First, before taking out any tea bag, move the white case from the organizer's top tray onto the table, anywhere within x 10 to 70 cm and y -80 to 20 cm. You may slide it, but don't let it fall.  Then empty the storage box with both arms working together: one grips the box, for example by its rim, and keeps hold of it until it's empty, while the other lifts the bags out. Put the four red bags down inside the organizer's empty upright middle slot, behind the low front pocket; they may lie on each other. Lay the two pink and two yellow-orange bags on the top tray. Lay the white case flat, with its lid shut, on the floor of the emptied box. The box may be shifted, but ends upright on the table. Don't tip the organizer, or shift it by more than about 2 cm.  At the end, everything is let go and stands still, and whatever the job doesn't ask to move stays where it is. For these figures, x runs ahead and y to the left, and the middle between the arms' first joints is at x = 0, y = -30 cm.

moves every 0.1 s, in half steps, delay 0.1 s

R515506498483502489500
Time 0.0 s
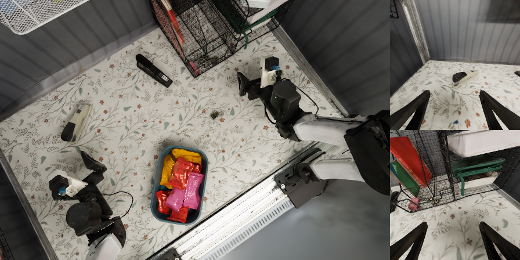C581 R546674329465536587594511533088 L404662249438515577578500563088

R532514494468504480500
R551486501452508475500
R568464507442512468500
R571440523441516470500
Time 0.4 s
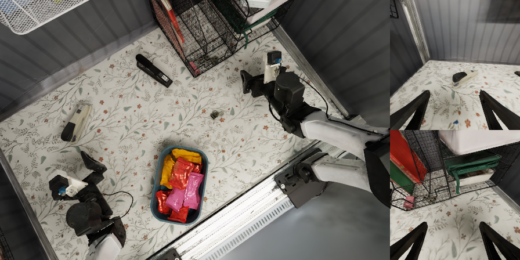C581 R551668332473549583596508527088 L404662249438515577578500563088

R566432527440516472500
R558434532440516475500
R554434538442518476500
R533434545451514481500
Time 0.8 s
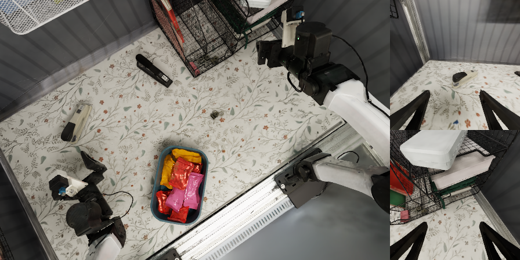C581 R559647345486565574599504515088 L404662249438515577578500563088

R517430548458514483500
R497434546474510489500
R487438546485508493500
R494474520487506494500
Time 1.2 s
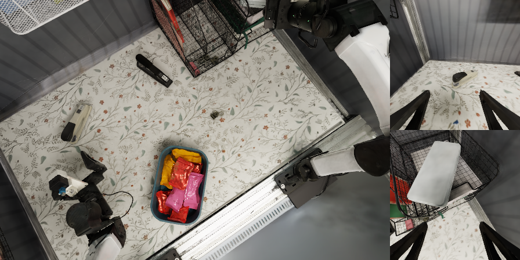C581 R558631358491572568599502511088 L404662249438515577578500563088

R503498502489506495500
R507516488489504495500
R505514492492502495500
R502508497
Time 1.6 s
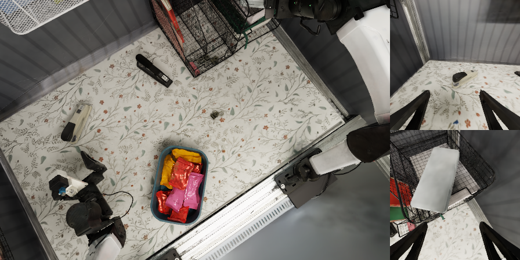C581 R558630358493575566600501510088 L404662249438515577578500563088

R503504499
hold
hold
R499496502
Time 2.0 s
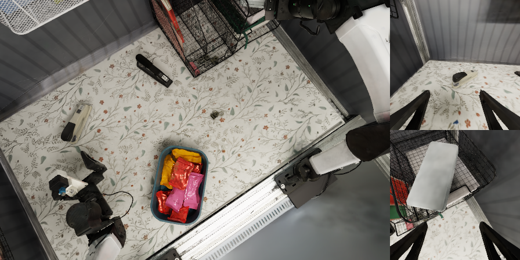C581 R558631358495576564600499509088 L404662249438515577578500563088

hold
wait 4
R485506509502500501500
R472512518503502502500
R471524520503500502500
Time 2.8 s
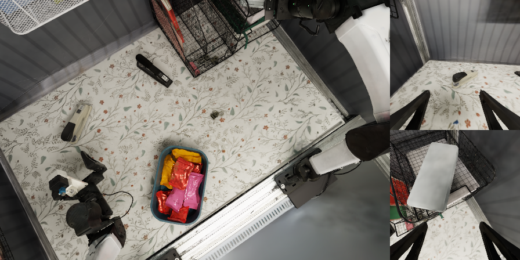C581 R557632358495577564600499509088 L404662249438515577578500563088

R479532518
R499528516503500502500
R511528512
R518516516
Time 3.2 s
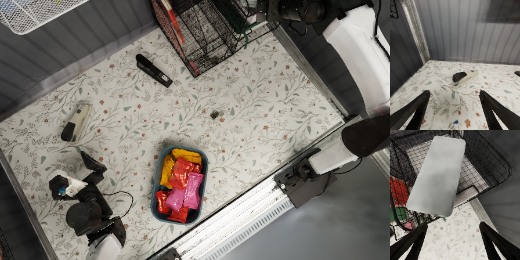C581 R554637360494576564600499510088 L404662249438515577578500563088

R521510520
R526508523
R527508524
R525506525
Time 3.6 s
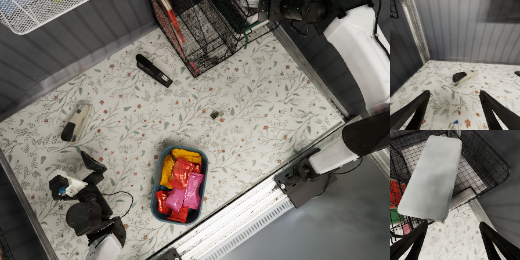C581 R557638362495576564600499508088 L404662249438515577578500563088

R522498525
R524492527
R526492526
R527494524
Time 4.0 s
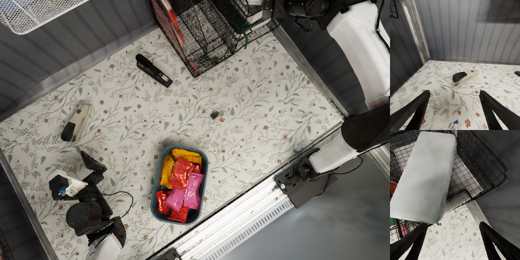C581 R560639365495577564600500509088 L404662249438515577578500563088

R527494524
R526494523
R526494523
R528496522
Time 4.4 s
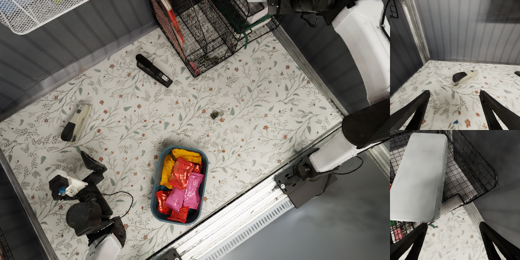C581 R564639368495576564600499508088 L404662249438515577578500563088

R528496522502498501500
R522496518
R511496512
R509488494497498501500
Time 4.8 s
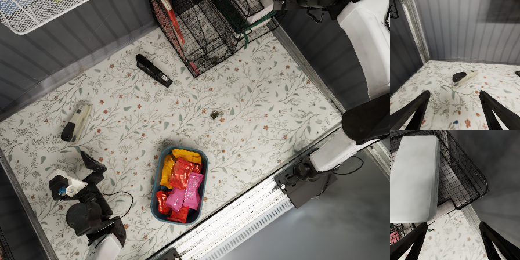C581 R567638371496576565600499508088 L404662249438515577578500563088

R513478480494498499500
R517464477496504500500
R518456476498508499500
R499460478498510496500
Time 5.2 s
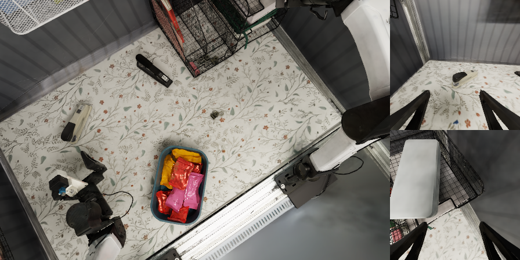C581 R568634369496577564600499507088 L404662249438515577578500563088

R479464477499512494500
R462472481500512493500
R448490484496510491500
R450506490493512489500
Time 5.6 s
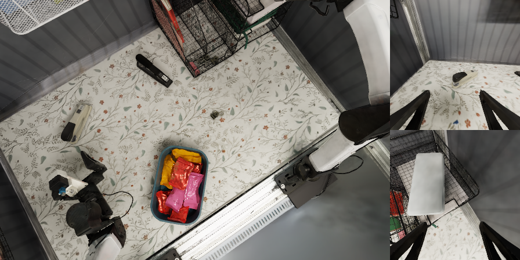C581 R562627367500575567600497504088 L404662249438515577578500563088

R457510494494514487500
R459508493496516488500
R461506494499516487500
R460504496499514487500
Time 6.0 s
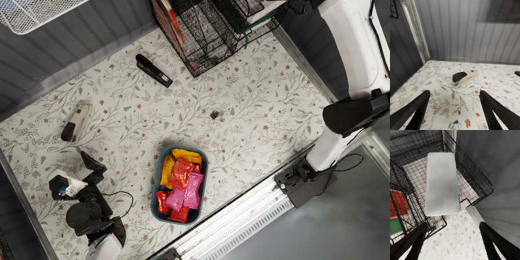C581 R551627368506575566600492500088 L404662249438515577578500563088

R460508496499512487500
R456506503502510489500
R450504509506506494500
R470504507503504495500
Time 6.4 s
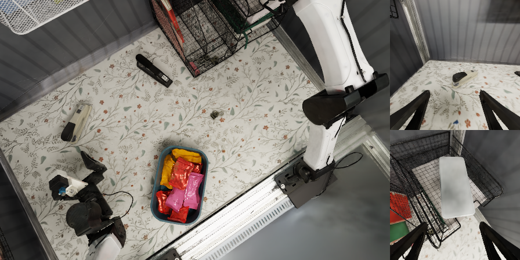C581 R541626370510572569599489498088 L404662249438515577578500563088

R494506501500504496500
R513506499498506496500
R517506496498506496500
R515504498498504496500
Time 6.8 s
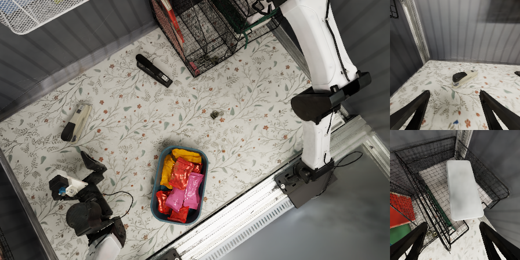C581 R538626370510571569599488498088 L404662249438515577578500563088

R514504500
R513504499
R507504497
R504502498
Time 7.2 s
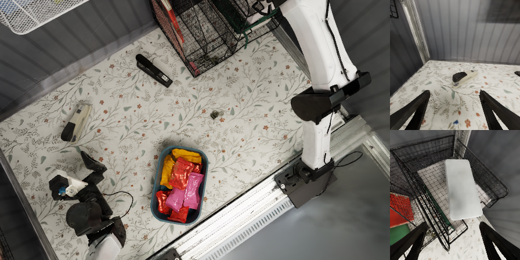C581 R538628370512572568599487497088 L404662249438515577578500563088

R504494498
R503488499
R503488499
R503486499
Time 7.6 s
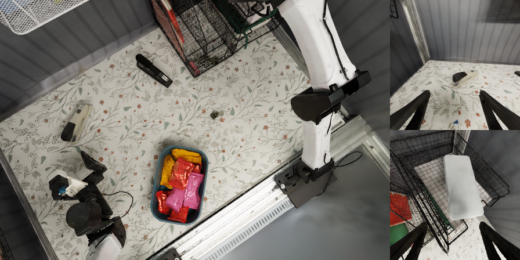C581 R539629369512573568599486497088 L404662249438515577578500563088

R503486499
R503486499
R502488501
R500494500
hold
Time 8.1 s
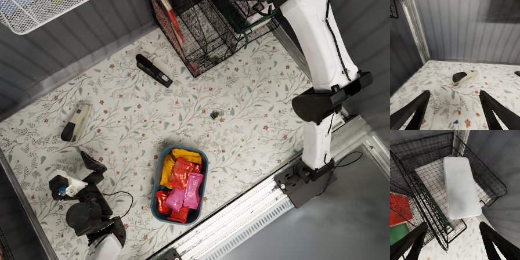C581 R539628369512572568599486497088 L404662249438515577578500563088

hold
hold
hold
hold
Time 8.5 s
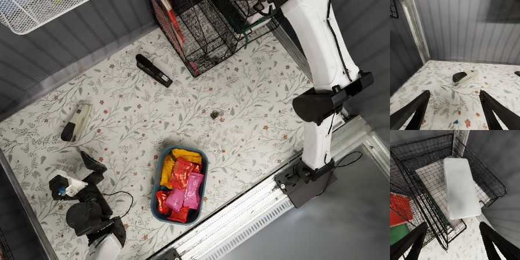C581 R539627369512572569599487497088 L404662249438515577578500563088

hold
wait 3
R502498508500494500500
R505498515500486500500
R508498521501478503500
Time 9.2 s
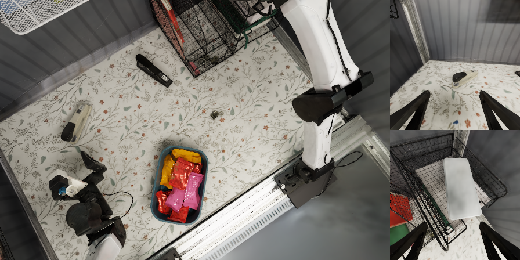C581 R539627370511572569599486498088 L404662249438515577578500563088

R504498519501478503500
R498492522502478504500
R490488524507478504500
R490494524505476503500
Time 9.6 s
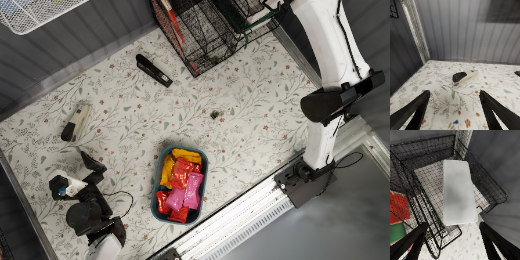C581 R542627373506571570599487506088 L404662249438515577578500563088

R494496525505478503500
R499496525505482503500
R501498522505486503500
R503502518505488503500
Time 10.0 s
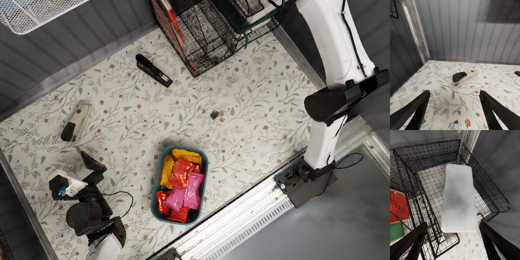C581 R543628376501571571598487512088 L404662249438515577578500563088

R504504519505490503500
R502498515505492503500
R498500515504494505500
R496508510502494504500
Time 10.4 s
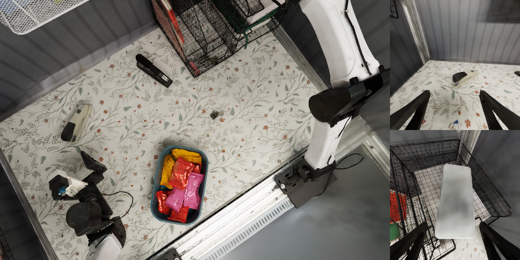C581 R545629378499570572598487514088 L404662249438515577578500563088

R497516508499496502500
R499514506
R494510513
R492518516
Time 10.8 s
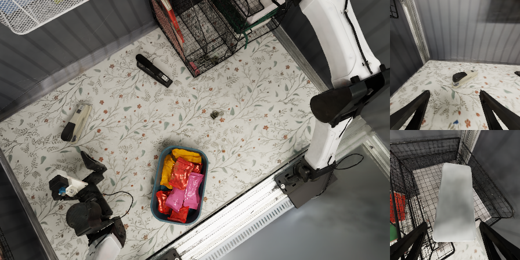C581 R546631379499570572598487514088 L404662249438515577578500563088

R491520518
R496526518497494501500
R502532520496494502500
R509532520494494501500
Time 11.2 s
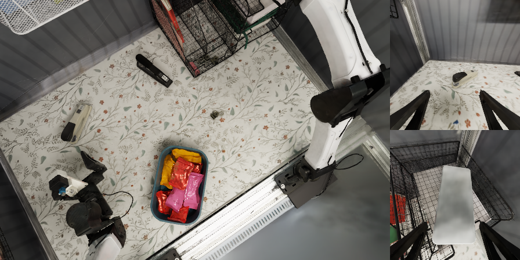C581 R546630380498569573598487514088 L404662249438515577578500563088

R513532517494496501500
R506528513496496500500
R504528509496496500500
R504526505496496500500
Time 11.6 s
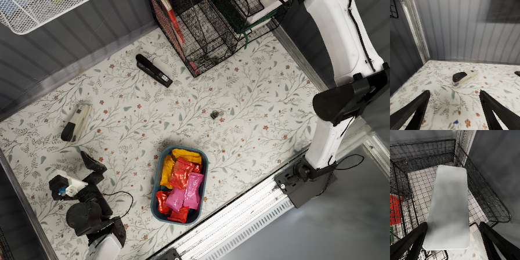C581 R549632381499569572598487514088 L404662249438515577578500563088

R507520504
R506514501
R504514500496496500500
R496516502496496502500
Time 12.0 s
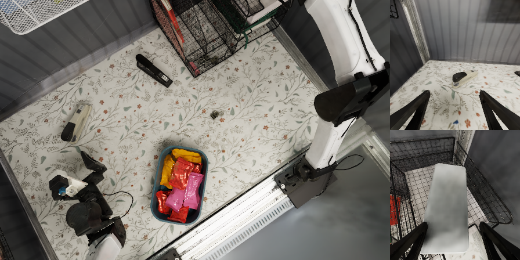C581 R550633382499569572598487514088 L404662249438515577578500563088

R491518506499494506500
R491526504495494511500
R491530499493494515500
R490534496490494515500
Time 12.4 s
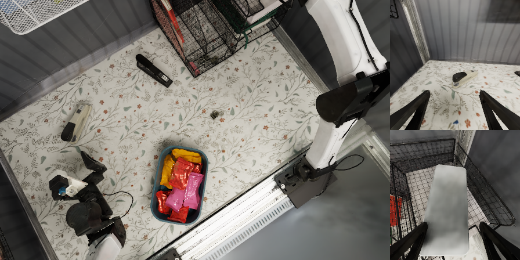C581 R550633382496568573598490515088 L404662249438515577578500563088

R496534495489496514500
R501532494489498514500
R506532494488500511500
R503530495489500507500
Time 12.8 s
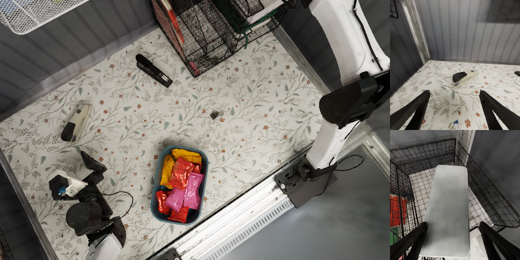C581 R551634382491568573599497515088 L404662249438515577578500563088

R500528496490498505500
R499528494489498503485
R499528494489498503485
R499526494490498501491
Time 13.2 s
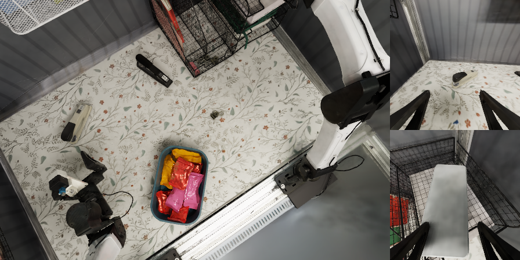C581 R551634382489568572599499515073 L404662249438515577578500563088

R500526496491500499500
R500526496491500499500
R500524496491500499500
R500524496492500497500
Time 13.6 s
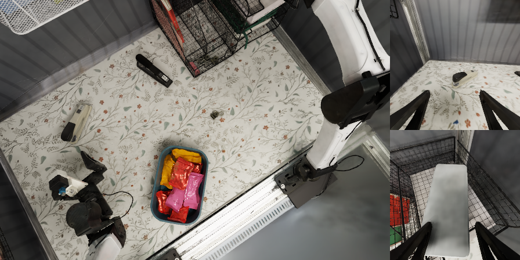C581 R551634382489569572599500515073 L404662249438515577578500563088

R500524496492500497500
R500522496493498496500
R500522496493498496500
R499522497493498496500
R499522497495498497500
R500522496494498499500
R500520496495498497500
R502520497495500497500
R505514492493500496500
R508508484490500494500
R500506481489500488505
R495506478487500483505
